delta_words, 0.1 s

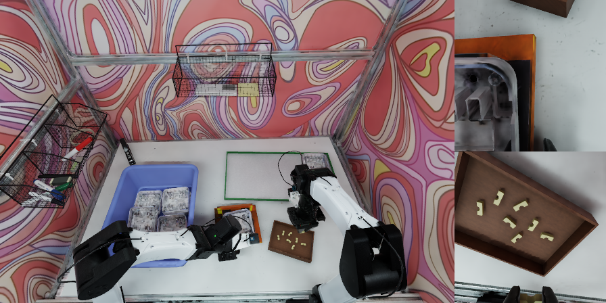R 232 766 325, 3 99 -16, 99 0 17, 16. L 14 839 305, 47 84 29, 12 27 -96, 21. Camera 873, -2 75 66, 100 3 0

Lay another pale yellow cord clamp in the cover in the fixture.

R right 0 close 4 L right 11 up 13 away 8 tipaway 2 tipright 2 close 9
